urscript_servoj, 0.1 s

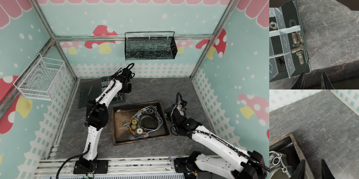R joints 37 64 44 -34 40 51, 282 -224 168, 74 -23 -63, -39 -91 -13, 27. L joints -24 131 126 -62 -5 -18, 496 107 131, 38 -7 -92, -7 -100 4, 27. Camera -86 55 886, 62 -2 -79, -1 -100 1
servoj([0.6509, 1.1084, 0.7687, -0.5977, 0.6914, 0.8898]) # right
rq_move(181) # right
servoj([-0.4159, 2.2922, 2.1918, -1.0754, -0.0815, -0.3171]) # left
rq_move(181) # left

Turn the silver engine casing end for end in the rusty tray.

servoj([0.7496, 1.2313, 0.9503, -1.0043, 0.7081, 1.2882]) # right
rq_move(184) # right
servoj([-0.4870, 2.2201, 2.1964, -1.1611, -0.0492, -0.1649]) # left
rq_move(178) # left
